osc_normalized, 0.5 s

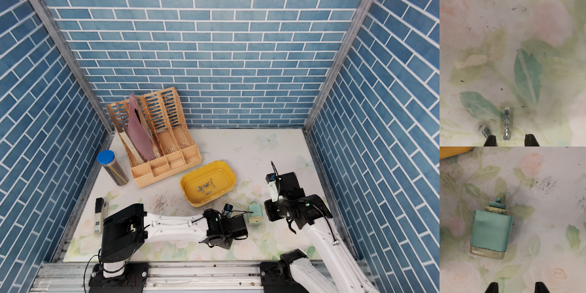R 189 -251 170, 40 11 -91, 27 -96 0, 30. L 124 -63 41, 22 -11 -97, -37 -93 2, 20. Camera -122 -51 901, 63 -1 -77, -1 -100 1

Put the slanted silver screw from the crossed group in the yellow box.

[0.000, 0.000, 0.000, 0.000, 0.000, 0.000, 0.37, 0.005, -0.001, -0.009, -0.003, -0.002, 0.005, 0.58]
